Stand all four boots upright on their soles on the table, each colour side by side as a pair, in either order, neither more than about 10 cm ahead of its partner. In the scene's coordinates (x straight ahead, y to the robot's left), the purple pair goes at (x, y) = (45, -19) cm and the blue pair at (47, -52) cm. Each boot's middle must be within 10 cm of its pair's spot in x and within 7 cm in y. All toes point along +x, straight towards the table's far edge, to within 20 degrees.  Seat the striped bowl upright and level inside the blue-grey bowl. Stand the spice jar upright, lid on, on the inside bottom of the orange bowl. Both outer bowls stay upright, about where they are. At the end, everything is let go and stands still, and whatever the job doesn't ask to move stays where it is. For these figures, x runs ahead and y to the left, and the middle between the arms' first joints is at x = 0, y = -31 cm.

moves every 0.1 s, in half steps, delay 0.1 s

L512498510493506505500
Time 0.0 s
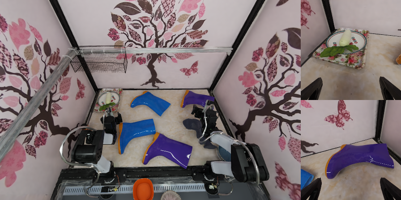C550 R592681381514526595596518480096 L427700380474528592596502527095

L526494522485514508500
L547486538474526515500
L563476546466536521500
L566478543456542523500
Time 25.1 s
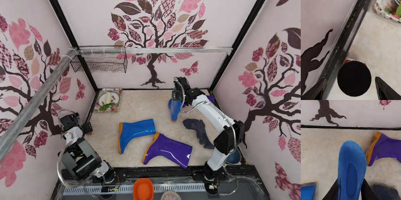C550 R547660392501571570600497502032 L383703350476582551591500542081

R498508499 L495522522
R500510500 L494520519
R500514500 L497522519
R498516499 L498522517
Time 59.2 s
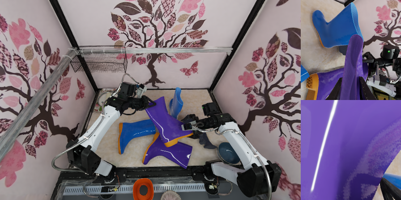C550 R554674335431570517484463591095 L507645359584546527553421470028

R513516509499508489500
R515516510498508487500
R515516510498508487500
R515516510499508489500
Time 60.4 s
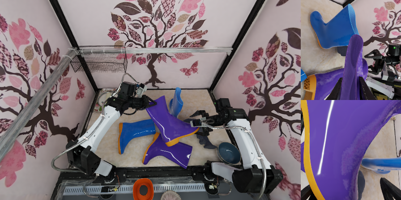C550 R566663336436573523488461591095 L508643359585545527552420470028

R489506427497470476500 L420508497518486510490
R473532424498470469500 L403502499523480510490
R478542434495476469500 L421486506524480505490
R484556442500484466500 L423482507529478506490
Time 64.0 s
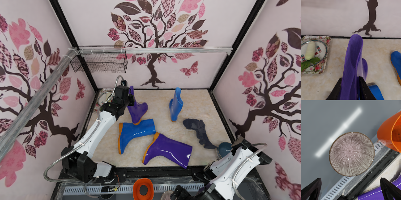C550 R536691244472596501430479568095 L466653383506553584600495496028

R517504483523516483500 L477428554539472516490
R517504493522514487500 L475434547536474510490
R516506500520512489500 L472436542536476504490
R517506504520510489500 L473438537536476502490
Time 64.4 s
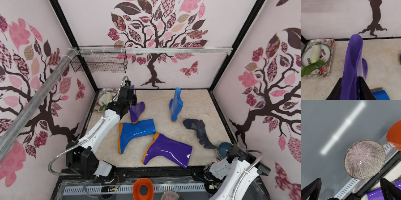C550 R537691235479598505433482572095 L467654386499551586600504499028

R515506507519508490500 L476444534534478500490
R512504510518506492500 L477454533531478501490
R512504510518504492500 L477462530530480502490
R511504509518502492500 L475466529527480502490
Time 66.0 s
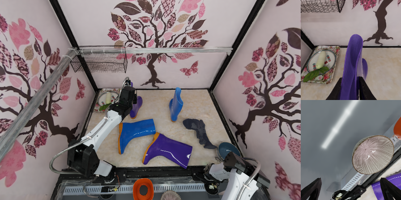C550 R540691232487598516437479575095 L465652390490541591599507507028

L498488506506498500490
L500494503
L502496501
hold
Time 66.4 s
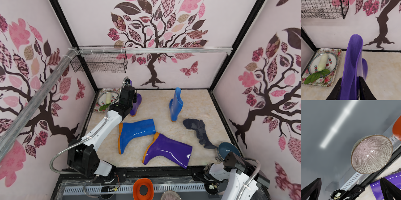C550 R540691232486598517436478574095 L465650391488537592599507510028

hold
hold
R499510502499500502460 L498516499501498498490
R496520505499500502460 L496532499503496500490
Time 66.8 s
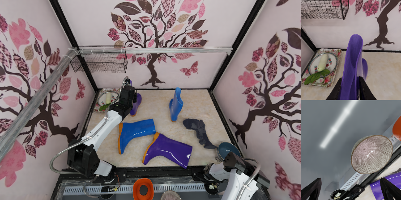C550 R540691232486598517436478574087 L465650391488537592599507510028

R495530509499500502467 L494548498506494500490
R495538515500500500488 L491556495506490502490
R494538516500500500493 L493544496507492501490
R492536512 L496526499508494499490
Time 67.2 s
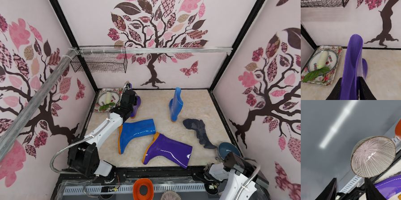C550 R539695233487598517436478573045 L463659391486537592599508512028

R492542512 L499510502510496498490
R492548509 L502508501507498498490
R492548509 L501512498
R492542506 L503514497
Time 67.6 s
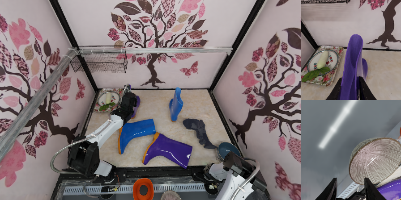C550 R538701235487598517436478573045 L463661391484534593599507514028

R493536505 L503514497
R495532506 L503514497
R496530505 L503514497
R498530506 L503516497
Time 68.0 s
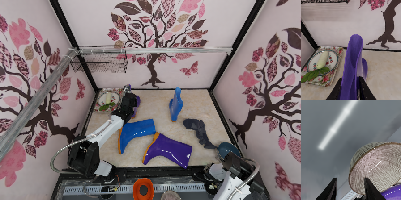C550 R537705235486598516435479573045 L463661391484533593599507514028

R499530507 L503518497
R499528510 L503518497
R501520508 L503516497
R501516508 L503512497
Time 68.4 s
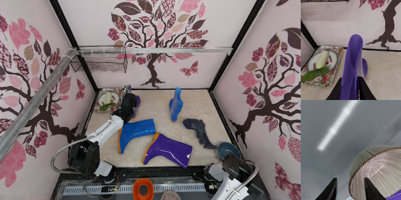C550 R537708236486598516435479573045 L463662392484533593599507514028

R502512507 L501512496
R503512508 L503510497
R505512510 L501512496
R505512510 L500512497
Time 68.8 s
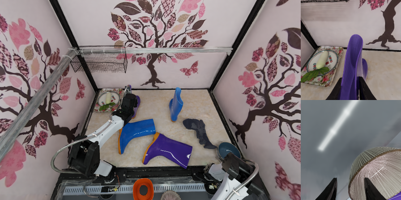C550 R536708235485598515435479573045 L463662391484533593599507514028

R505510507 L498512499
R502506504 L498512499
L500512497
L500512497
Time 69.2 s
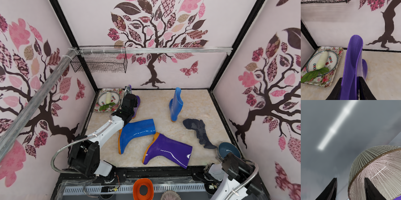C550 R537710236486598516436478573045 L463662391484532593599507515028

L500512497
L500512497
L500510497
L500512497
L500510497
R500498500500500500460 L500510497496500499522
R500498500500500500460 L500510497496500499522
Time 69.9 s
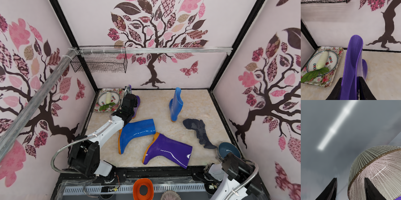C550 R537710236486598516436478573035 L463662391484532593599507515028

R500498500500500500476 L500510497496500499520
R501498498500500500495 L500510497495502503500
L500508497495502506500
L500508497495502506500
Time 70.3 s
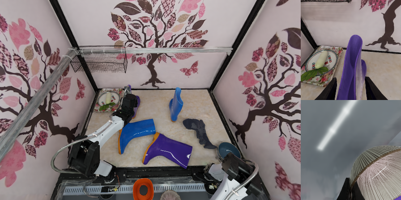C550 R537710237486598517436478573006 L463662391484532593599504516048

L500508497495502506500
L500508497496502505500
L501506498
L504496480
L507488461
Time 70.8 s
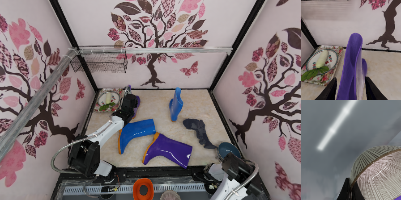C550 R537710237486598517436478573006 L463663391484533593599506515048

R500470500 L513474430
R502442501 L514452404
R502390504 L510444390503496497500
R500350506496502502496 L503450386500494497500
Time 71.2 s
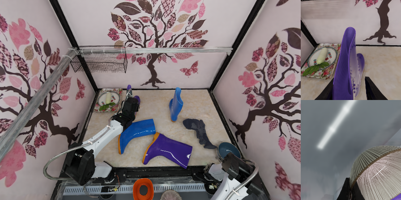C550 R537707237487598518435478573005 L467660381487534593599508511048

R508330533492508506496 L495482387490498502500
R518330565491514508496 L487510386481502507500
R532364612489524506496 L475538391472504511500
R537392635489532506496 L471554396465506512500
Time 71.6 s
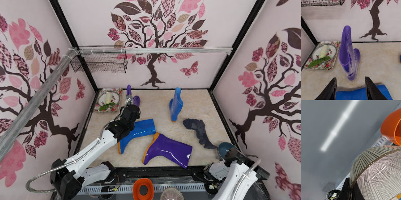C550 R536683240483598512440480578005 L469655363491537593599508506049

R540434643485538511496 L465568403460508513500
R543464640484542515496 L465576409457510510500
R545500631486544519496 L464582413454510508500
R538516618486546522496 L467584416452510504500
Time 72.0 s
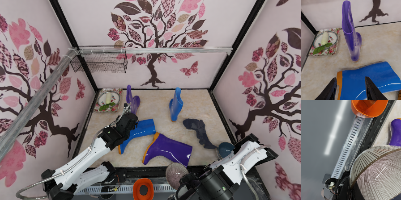C550 R541673263480598510463483591005 L465663349494552585599515499049

R535526607489548525496 L470586419450508499500
R524526600492550528496 L470586421449508498500
R526524596499552526496 L469586423449506498500
R527520594502552523496 L469584423449506498500
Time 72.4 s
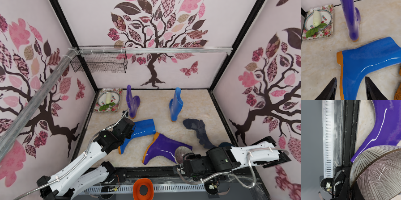C550 R551679283478597514496485599005 L461675338497570571598515489049

R536514589507552517496 L469584423450506497500
R542508589509554511496 L469582423450506497500
R553500580509554505496 L475572428454506495500
R564496579508554499496 L481562433459506496500
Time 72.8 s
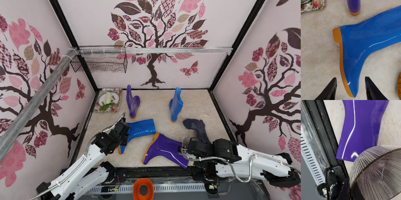C550 R560682297481596522531484594005 L455688328498585552598511485049

R579492568508554494496 L490546447467506495500
R588490560506554490496 L493534457474506496500
R594488544505552488496 L496518470484504497500
R598482540505552488496 L497508482491502498500
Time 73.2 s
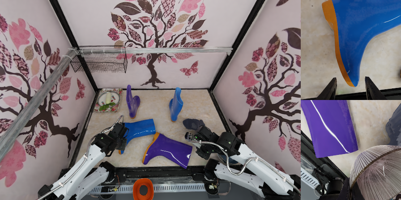C550 R573683308496596526562482576005 L453695321501593538598507482049

R599480530504552490496 L498504487
R600480525502552489496 L497502492
R598486518501550490496 L497502492
R596494514496550489496 L495502493
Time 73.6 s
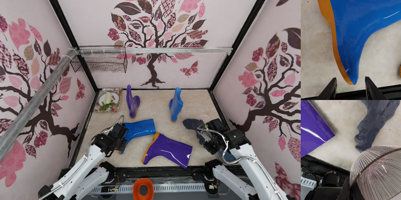C550 R589682311511597522585480549005 L454695320502593536598506481049

R597506507494550489496 L495502493
R599512501492550491496 L497500495
R590516496495544493496
R583520492495540493496
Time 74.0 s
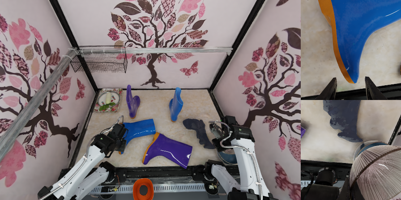C550 R604684309518598507596481519005 L453695319502594535598506481049

R562518493498526493496
R548512496501518493496
R531506503504506493496
R522498508505500491496
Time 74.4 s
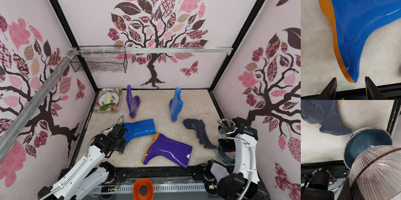C550 R612688307518598498598482502005 L453695319501594535598506481049

R515498510504498493496
R513498509504498493496
R512498508504498493496
R512496508504498493496
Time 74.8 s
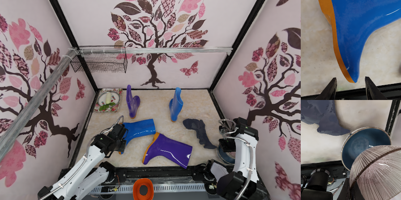C550 R613688307518598498598482502005 L453695319501594535598506481049

R510496506505498494496
R507498504504500495496
R503498503
hold
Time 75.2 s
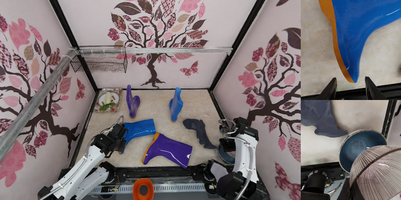C550 R614688308520598500598480502005 L453695319501594535598506481049

hold
hold
hold
R503516500 L499512507500500500540
R506532500 L501524511500498500540
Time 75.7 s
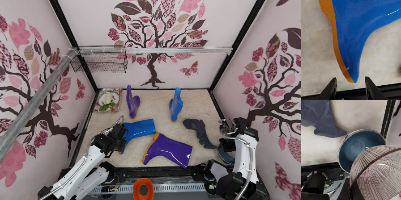C550 R614688308521598500598479502005 L453695319501594535598506481057

R507552501 L501534517500498500529
R507562504 L503540518500498500508
R508560509 L505556528
R508552512505498497496 L505568534
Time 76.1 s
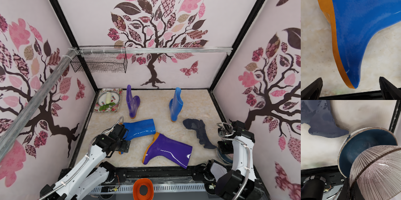C550 R614697306520598497598480502005 L453700320500594535598506483095

R510538513505498497496 L504570535
R510528513505498497496 L507554535507504498500
R506522511505498497496 L510540535510504495500
R505522510 L511532533510504495500
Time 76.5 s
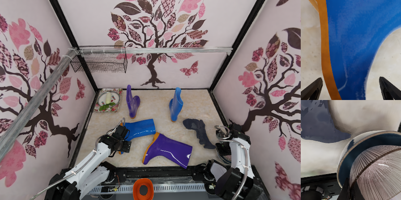C550 R615704307520598498598480502005 L452711322498595532598507484095

R503520505 L509530526507504495500
R503516505 L506528521504504498500
R503514505 L506524518504504498500
R503512505 L504522517
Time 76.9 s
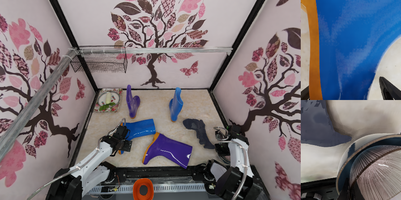C550 R615707307521598499598479502005 L453715325500594534599506484095

R502512504 L502522513
R502512504 L501522511
R500512503 L502522510
R502508501 L502516507
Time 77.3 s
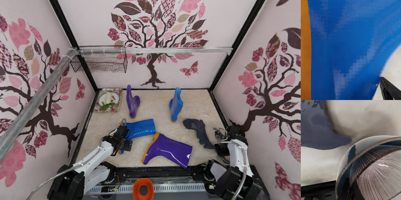C550 R615708308522598500598478502005 L453718327500594535599506484095

R499508502 L502510504
R497508500 L502508504
R497508500 L502508504
R497508500 L502508504
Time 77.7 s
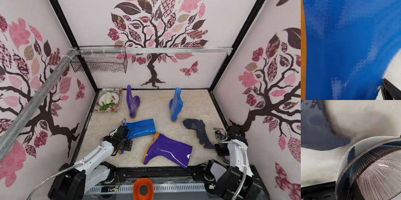C550 R616708308523597500597477502005 L453718327500594534598506484095

R497506500 L502508504
R496506499 L502508504
R494506500 L502508504
R494504500 L502508504
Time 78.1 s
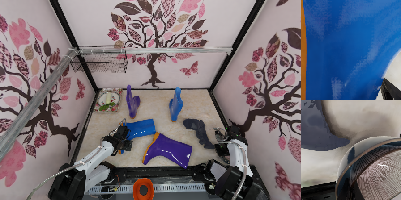C550 R616709308523597500597477502005 L453718327500594534598506484095

R496504499 L502508504
R496502499 L502508504
R496502499 L502508504
R496502499500500503514 L502508504501502498460
R496502499500500503508 L502508504501502498460
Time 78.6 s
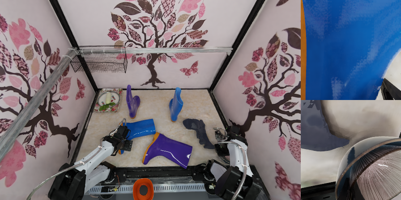C550 R616709308523597500597477502006 L453718327500594534599506484088

R496502499500500503506 L499506504502502501460
R496500499 L500506503503502500460
R494500498 L500508503503502500460
R494500498 L500508503
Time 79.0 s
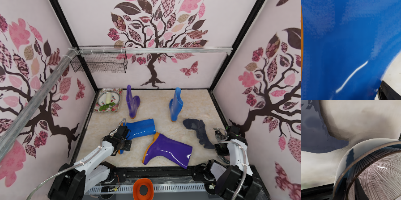C550 R617709308523597501597477502013 L453718327500594534599506484081

R494500498 L500508503
R494500498 L500508503
R494500498 L500508503
R489472498 L500506503
R483444498 L500508503
R475398502503496503500 L500486503
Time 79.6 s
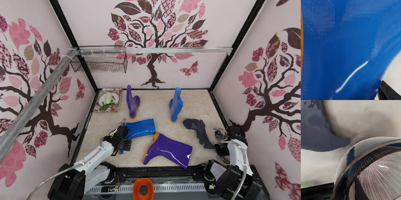C550 R615708308521598500598479503013 L453718327500594535599506484081

R468364507508494499500 L500466503
R460364513517480502500 L500432503
R450384512522466505500 L501396508
R442412508522456508500 L519382514509508489490
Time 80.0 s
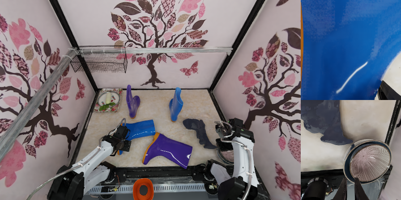C550 R610689311519598509598480510013 L452715325499595532598506483081

R440424514525446508500 L534388513513516482490
R439432519530440508500 L548418502512526476490
R441434523534436506500 L561440494512532471490
R439440521536434507500 L569448494516538466490
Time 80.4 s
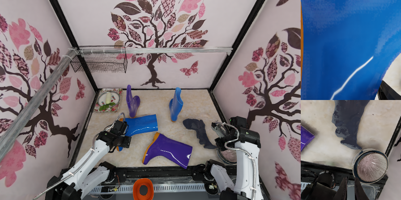C550 R601679312508597524593484532013 L456701326508593535598500478081

R436442522536432507500 L578444499521542463490
R434450522538430509500 L580442503524546463490
R431456522538430509500 L581442504527548463490
R428460522542430510500 L579442507530550465490
